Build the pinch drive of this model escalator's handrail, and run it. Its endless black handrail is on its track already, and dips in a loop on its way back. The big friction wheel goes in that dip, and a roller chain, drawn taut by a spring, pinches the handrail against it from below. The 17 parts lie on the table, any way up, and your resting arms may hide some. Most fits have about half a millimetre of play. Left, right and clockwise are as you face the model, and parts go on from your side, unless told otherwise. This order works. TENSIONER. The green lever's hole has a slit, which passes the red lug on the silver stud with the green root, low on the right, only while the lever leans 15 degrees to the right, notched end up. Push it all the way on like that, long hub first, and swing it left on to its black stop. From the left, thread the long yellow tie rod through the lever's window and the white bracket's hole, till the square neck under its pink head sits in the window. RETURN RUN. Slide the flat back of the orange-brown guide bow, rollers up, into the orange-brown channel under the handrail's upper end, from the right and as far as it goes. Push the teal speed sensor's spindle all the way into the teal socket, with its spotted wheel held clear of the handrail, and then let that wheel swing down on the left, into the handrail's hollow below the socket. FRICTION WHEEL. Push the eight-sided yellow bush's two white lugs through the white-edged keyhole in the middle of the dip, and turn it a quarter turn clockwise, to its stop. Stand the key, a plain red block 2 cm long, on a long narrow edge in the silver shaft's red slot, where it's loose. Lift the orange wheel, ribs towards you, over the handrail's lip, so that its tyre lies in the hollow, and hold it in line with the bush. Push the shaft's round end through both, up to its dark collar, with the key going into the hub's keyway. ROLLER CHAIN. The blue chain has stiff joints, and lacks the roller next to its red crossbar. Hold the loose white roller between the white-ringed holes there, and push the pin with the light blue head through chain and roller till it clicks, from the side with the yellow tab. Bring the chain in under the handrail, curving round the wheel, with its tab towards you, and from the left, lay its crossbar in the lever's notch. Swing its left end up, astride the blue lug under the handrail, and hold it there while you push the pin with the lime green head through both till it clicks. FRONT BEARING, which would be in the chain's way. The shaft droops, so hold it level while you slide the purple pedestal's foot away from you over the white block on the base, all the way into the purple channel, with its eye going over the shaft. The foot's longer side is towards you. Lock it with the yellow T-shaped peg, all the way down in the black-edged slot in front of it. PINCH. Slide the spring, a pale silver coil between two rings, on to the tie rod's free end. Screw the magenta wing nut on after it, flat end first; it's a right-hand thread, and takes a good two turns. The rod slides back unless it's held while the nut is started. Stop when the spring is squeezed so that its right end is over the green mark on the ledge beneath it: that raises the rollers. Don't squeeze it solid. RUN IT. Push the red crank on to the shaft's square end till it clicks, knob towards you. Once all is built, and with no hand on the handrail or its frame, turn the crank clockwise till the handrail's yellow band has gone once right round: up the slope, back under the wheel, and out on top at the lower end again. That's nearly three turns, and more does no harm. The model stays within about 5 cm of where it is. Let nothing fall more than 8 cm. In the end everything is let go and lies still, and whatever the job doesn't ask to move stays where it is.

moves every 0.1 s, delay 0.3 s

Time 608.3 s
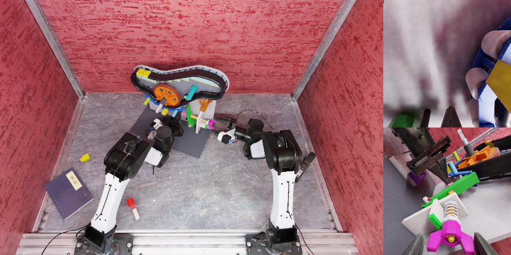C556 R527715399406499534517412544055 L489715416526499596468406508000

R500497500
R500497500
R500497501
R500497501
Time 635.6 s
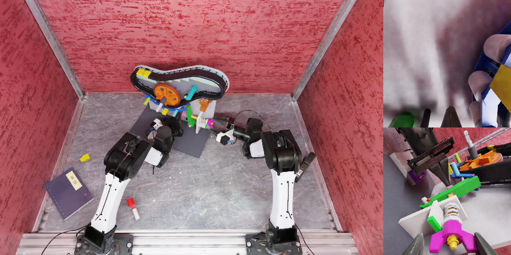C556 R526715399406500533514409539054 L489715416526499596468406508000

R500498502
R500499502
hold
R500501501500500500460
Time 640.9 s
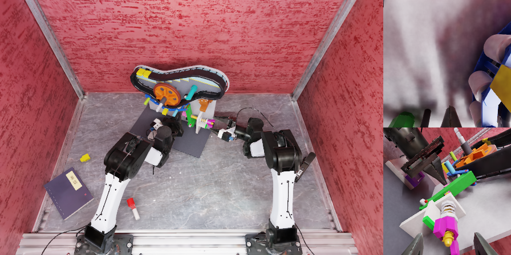C556 R527714400406498534519414548055 L489715416526499596468406508000

hold
hold
hold
hold
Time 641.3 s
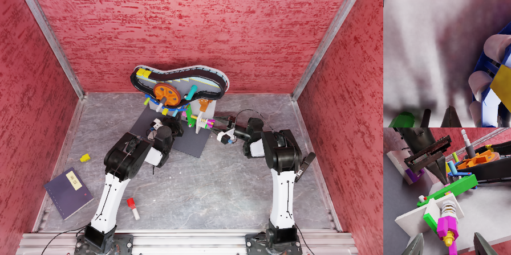C556 R527714400406499534515409538055 L489715416526499596468406508000

hold
hold
hold
hold
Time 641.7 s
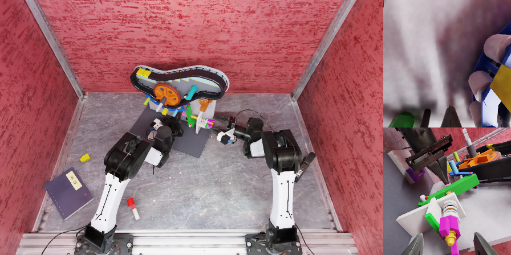C556 R527715400406499534515409539055 L489715416526499596468406508000

hold
R510499496 L497500486
R519499493 L493500471
R518498493 L493498473
R520492494 L493484475501499504540
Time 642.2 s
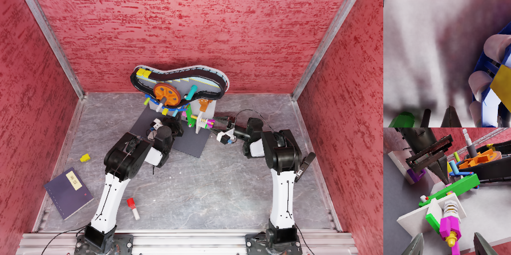C556 R526715400406499534515409540055 L489715416526499596468406508000

R520488494504500500500 L493473477502499508540
R515487494505499500500 L491475478498499514540
R510485497506499500500 L491483484495498520533
R505484500506499500500 L491495486491499524525
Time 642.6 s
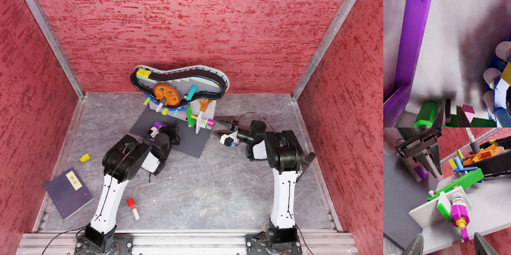C556 R531718397406501534515411544055 L485721408527506596472405514027

R503485500506499500500 L490503485489499526510
R503486500505500500500 L485508483488500527500
R503486501505500500500 L481512482487500528500
R503487501505500500500 L478515481486501529500
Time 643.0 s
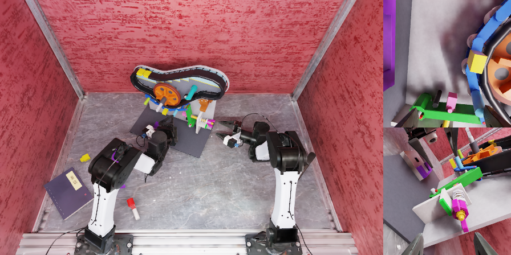C556 R533718396406501533515411544055 L483714403524514596487402517071

R502492501503500500500 L475516482486501529500
R501498501 L473516483485502529500
R501500501 L470518484485502529500
L466519486485503529500
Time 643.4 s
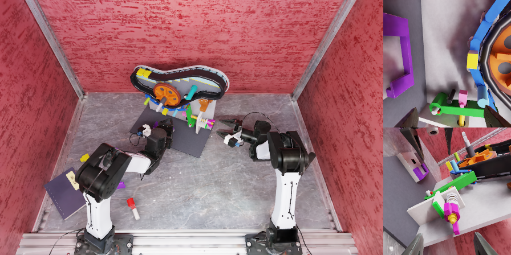C556 R534715396406500533515410541055 L479715398521529593511404528071

L466516487485504528500
L466513487485505527500
L467508488485507526500
L467506488485508525500
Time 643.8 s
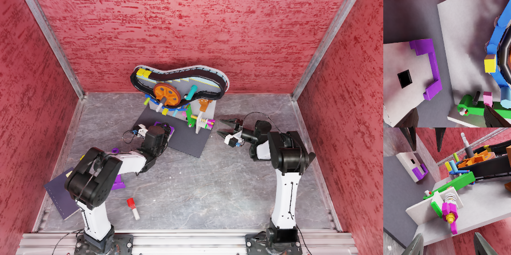C556 R534715396406499533515410540055 L472719394515547587535415539071

L467506487484509524500
L467507484482511522500
L466506482481512521500
L465504480480513520500
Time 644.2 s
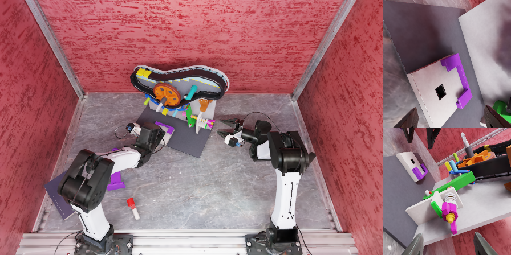C556 R534715396406499533515410540055 L463723392506561579556432548071

L466503478480513519500
L466502476479514517500
L466501474478515516500
L465499471477516514500
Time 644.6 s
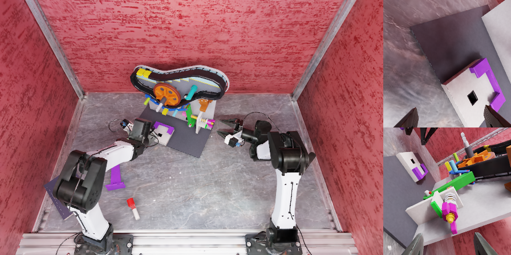C556 R534715396406499533515410540055 L453726388500575566571454552071

L465497468476516512500
L467496464475517510500
L468495461474517508500
L470493457474518506500
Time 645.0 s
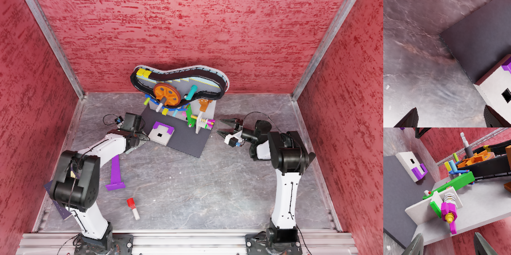C556 R534714396406499533515410540055 L444727384496585553582472551071

L471491453473518504500
L474490450473519502500
L478489451474518500500
L486491459479514499500
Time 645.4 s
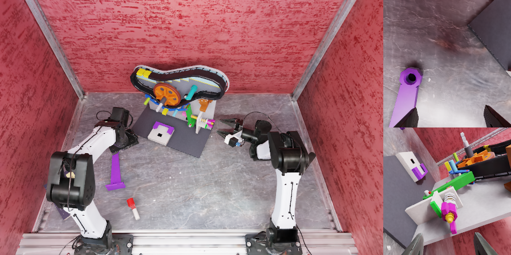C556 R534715396406499533515410540055 L433725377495594535590488543071

L490494462481512497500
L492496465483511497500
L492496469485509497500
L495502475488506498500
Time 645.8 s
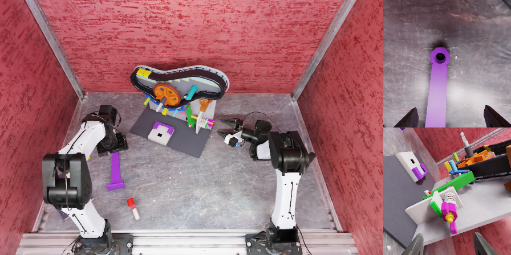C556 R534715396406499533515410540055 L425722367498599515596497530071

L499506482491504498500
L500509486493503499500
L500512486493501499500
L499514486493501499500
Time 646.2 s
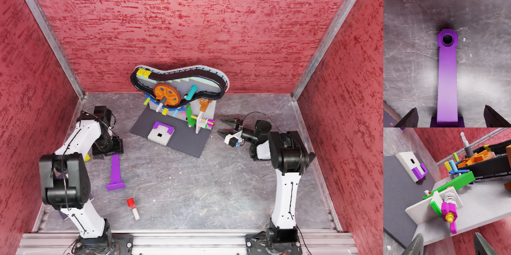C556 R534715396406499533515410540055 L423721362501600506597498522071

L499514487494500499500
L499512489494500499500
L499509489495500499500
L499507490495500500500
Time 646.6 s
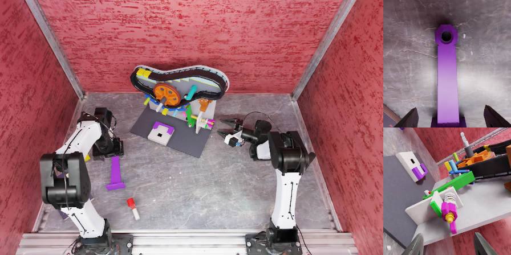C556 R534715396406499533515410540055 L423723361502600505598497521071

L499505489495500500500
L499504489495500500500
L499504489494500499500
L500504488494500499500
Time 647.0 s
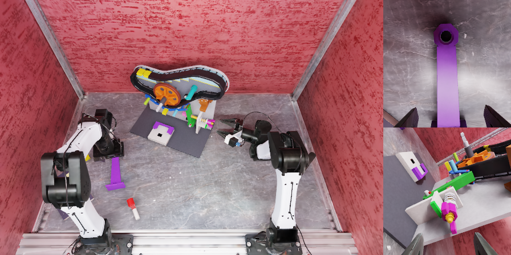C556 R534715396406499533515410540055 L423725361502600505598497520071

L500504489495499499500
L500503491496499500500
L500501494497499500500
L500500497
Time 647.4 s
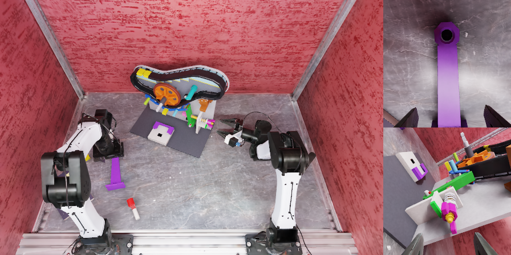C556 R534715396406499533515410540055 L423725360502600504598497520071

hold
hold
hold
hold
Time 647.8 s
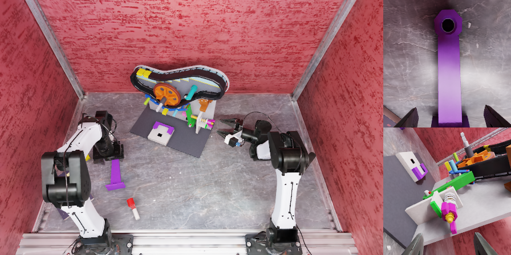C556 R534715396406499533515410540055 L423726358502600500598498520071

L500502501
L500505501
L501509501500500500500
L501513501
L502517501
L502519501501501500500
L502519503
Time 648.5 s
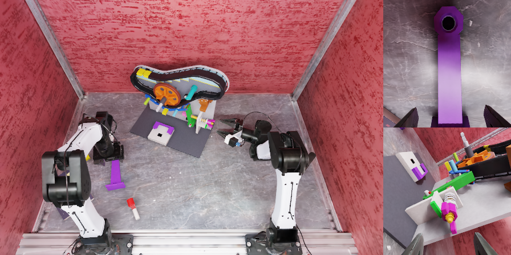C556 R534715396406499533515410540055 L423727357502600499598498521071

L502517505
L502515505503501500500
L502509505503501500500
L502508505
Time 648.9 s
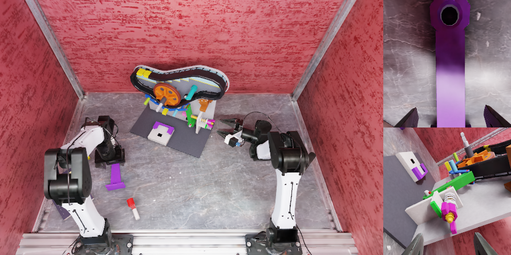C556 R534715396406499533515410540055 L423733356503600497598498521071

L502508505
L502510503
L502511502
L502509503
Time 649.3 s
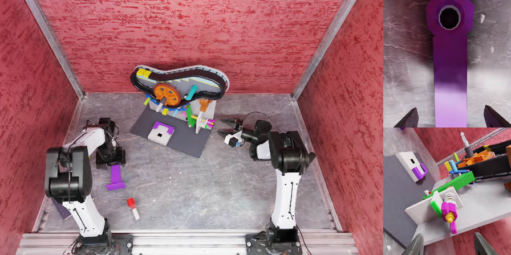C556 R534715396406499533515410540055 L423736356503600498598498521071

L502506503
L502504503
L502502503
L502502503
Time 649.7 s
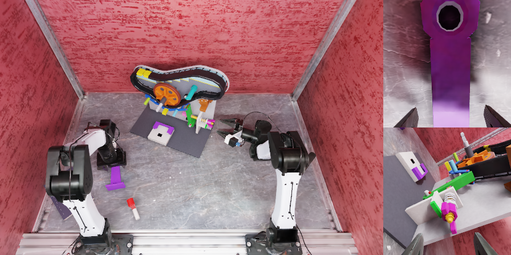C556 R534715396406499533515410540055 L423739356503600498598498520071

L502501502
L502501502
hold
hold
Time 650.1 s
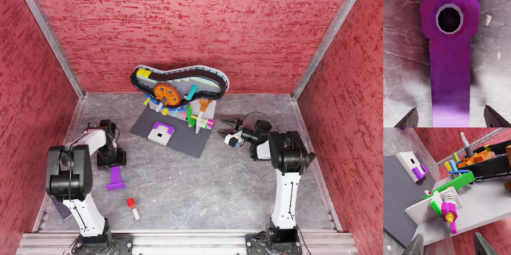C556 R534715396406499533515410540055 L423739357502600498598498520071

L500501500500501500460
L500501500500500500460
L500500500500500500460
L500500500500500500466
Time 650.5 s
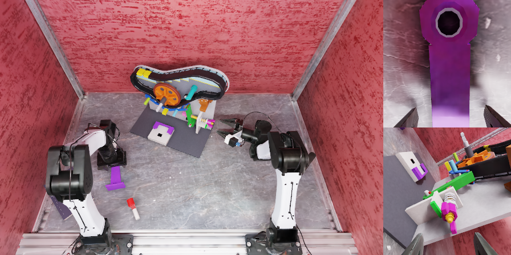C556 R534715396406499533515410540055 L423739357502600499598498520062

L500500500500500500467
L500500500500500500467
hold
hold
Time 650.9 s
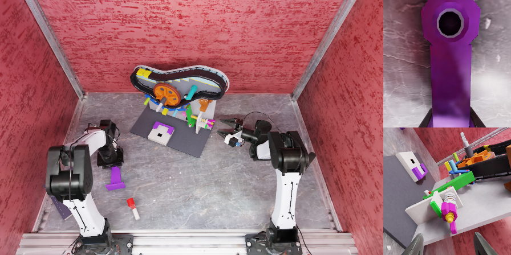C556 R534715396406499533515410540055 L423739357502600499598498520034

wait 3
L500485501
L500470502
L502451505503501500490
L503435510507502500490
L508440517515504500490
L514453523520507499490
L519469527522508499490
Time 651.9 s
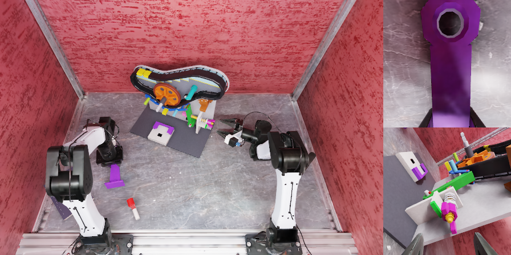C556 R534715396406499533515410540055 L423734358502600499598498521034

L520477533524509498490
L520476537527509498490
L520471540530509498490
L522465542533509498490
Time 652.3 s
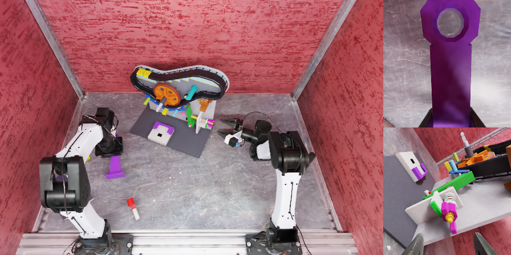C556 R534715396406499533515410540055 L426722364503599515599495515034

L523461543534510498490
L524460543534510498490
L525458543535510497490
L526457540535510497490
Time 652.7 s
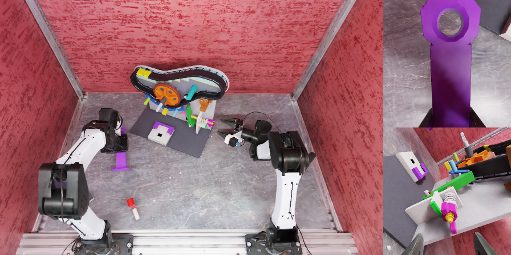C556 R534715396406499533515410540055 L431719371506593535599491506034

L526454539536510497490
L527452537537510497490
L527450535538510496490
L528450531539510496490
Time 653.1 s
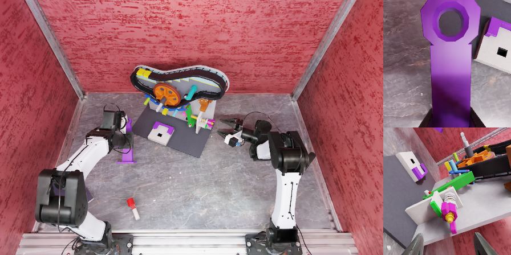C556 R534715396406499533515410540055 L437716378511584553599489497034

L528448528540509495490
L527447523540509495490
L526445519541509495490
L524443513541509495490
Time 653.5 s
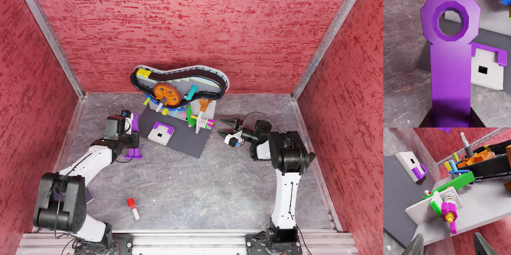C556 R534715396406499533515410540055 L443714383518570569598488486034

L523441508541509494490
L521438502541508494490
L520436498541508494490
L519434495540508494490
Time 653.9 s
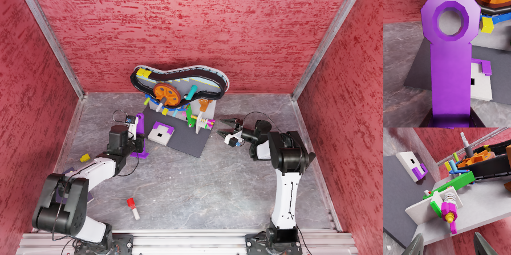C556 R534715396406499533515410540055 L450714383527550582596490475034

L517433493539507494490
L515436496536506494490
L514440498533505495490
L516452513528504495490
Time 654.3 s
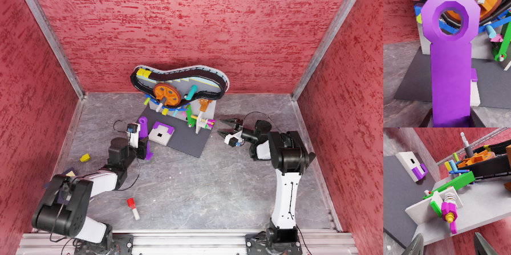C556 R534715396406499533515410540055 L455711379534531589594493467034

L519466524523503496490
L519477530519502497490
L517472530519502497490
L514465527520501496490
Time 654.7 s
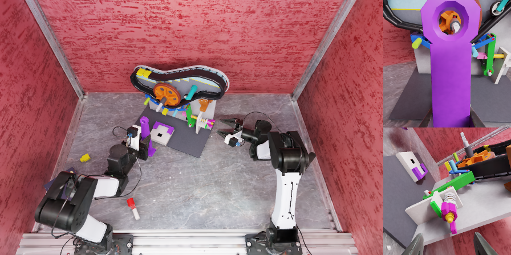C556 R534715396406499533515410540055 L457706378538515591593496462034

L509461520519500496490
L508465515517500497490
L507468513516500497490
L506472513515500497490
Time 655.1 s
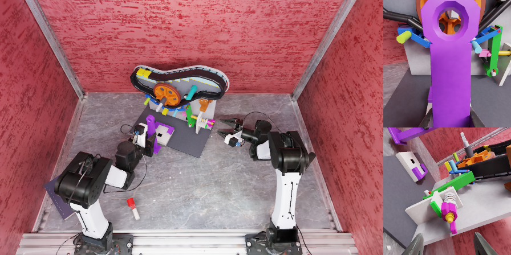C556 R534715396406499533515410540055 L462713386540514591592497460034

L506473513514500498490
L505469510514500498490
L505468510515500497490
L505469510515500497490
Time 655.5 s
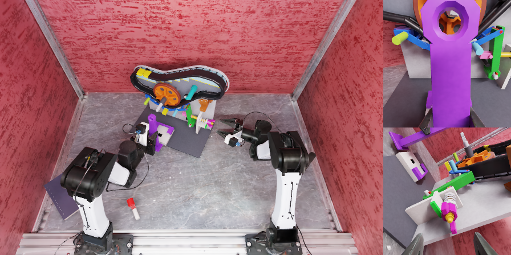C556 R534715396406499533515410540055 L463714389540512591591497460034

L506473511514500498490
L506472510513500498490
L505468509514500498490
L505466508514499497490
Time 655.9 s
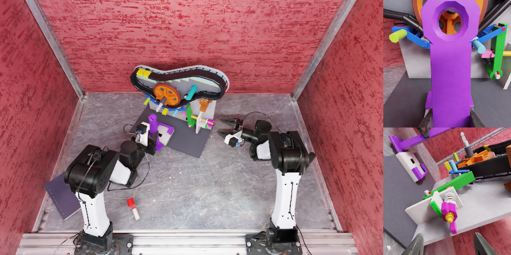C556 R534715396406499533515410540055 L464716390540511591591497460034

L505466508514499497490
L505465508514500497490
L504465508514500497490
L504465508514500497490
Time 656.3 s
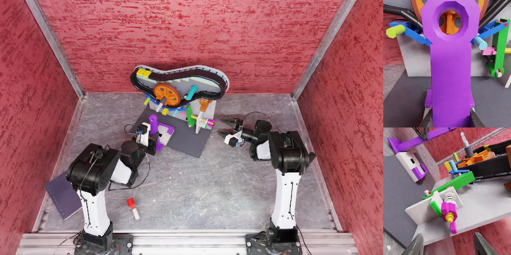C556 R534715396406499533515410540055 L464717390540511591592497460034

L504465507514500497490
L504466507514500497490
L503466506513500497490
L503466506513500497490
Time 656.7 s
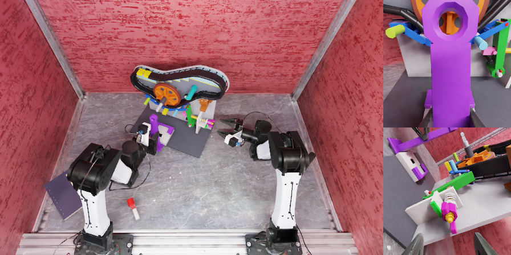C556 R534715396406499533515410540055 L464717391540511591592498460034

L502466506513500496490
L502466506513500496490
L502468505513500496490
L501470504512500497490
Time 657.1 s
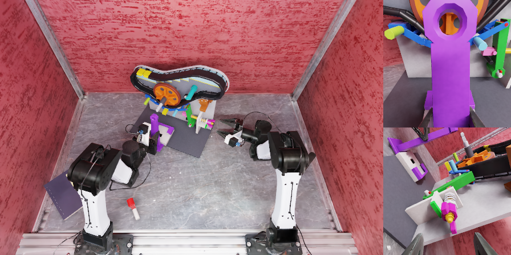C556 R534715396406499533515410540055 L464717391540511591592499460034

L501473503511500497490
L500477502509500497490
L500477502509500497490
L498482501507500498490
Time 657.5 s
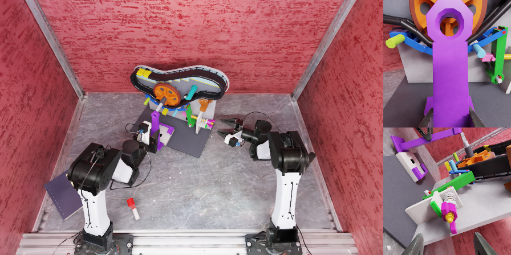C556 R534715396406499533515410540055 L465715392540508591592499460034

L496488500505499499490
L496493498503499500490
L495498497501499501490
L494494494
L493491492502499500490
L492485491503499500490
L492480489504499499490
L492481490503499499490
L492493490499500500490
